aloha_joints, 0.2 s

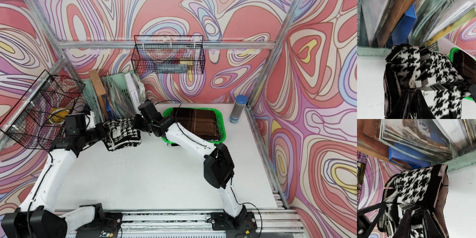R joints 47 120 111 -25 -9 54, 383 157 242, 45 71 -54, 19 -67 -72, 13. L joints 4 69 62 -37 14 -25, 348 290 235, 72 -18 -67, 20 -86 46, 9. Camera -116 -60 888, 63 0 -78, 0 -100 -1
[0.073, 1.203, 1.091, -0.646, 0.238, -0.436, 0.09, 0.829, 2.087, 1.945, -0.440, -0.153, 0.935, 0.14]

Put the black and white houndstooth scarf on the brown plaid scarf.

[0.010, 1.271, 1.332, -0.805, 0.302, -0.548, 0.00, 0.773, 2.086, 2.173, -0.769, -0.175, 0.913, 0.00]
